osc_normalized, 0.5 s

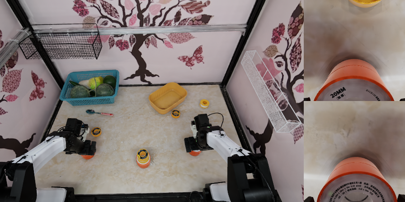R 247 -283 50, 23 2 -97, 9 -100 0, 88. L 245 288 48, 23 -2 -97, -7 -100 0, 87. Camera -131 -61 875, 64 0 -76, -2 -100 -2

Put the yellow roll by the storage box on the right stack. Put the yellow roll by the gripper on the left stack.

[0.279, -0.106, 0.209, -0.006, -0.040, -0.069, -0.74, 0.006, 0.098, 0.263, 0.002, -0.008, 0.135, -0.74]
